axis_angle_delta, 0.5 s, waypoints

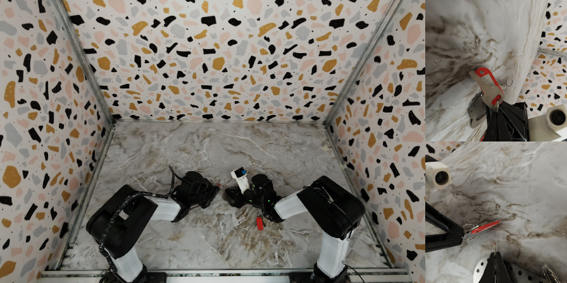R 330 -13 23, 48 73 -49, 66 -66 -34, 2. L 323 33 53, 53 -66 -53, 44 -32 84, 2. Camera -115 75 875, 64 -2 -77, -1 -100 2

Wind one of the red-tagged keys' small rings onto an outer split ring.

right position: 0.2 -0.6 0.0; rotation: -0.85 -0.43 -0.30 0.8; gripper: 0.0
left position: 0.0 -0.8 -0.4; rotation: -0.02 0.91 0.42 0.5; gripper: 0.0
